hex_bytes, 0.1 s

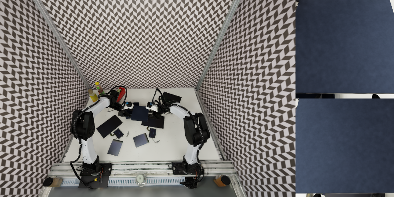R 6 763 464, -77 64 5, 11 6 99, 49. L -149 761 480, 76 65 -6, -11 4 -99, 50. Camera 880, -1 77 64, 100 2 0

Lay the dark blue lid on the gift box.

83683C86C8227E881A7B37BC7B379F8008057F37AE
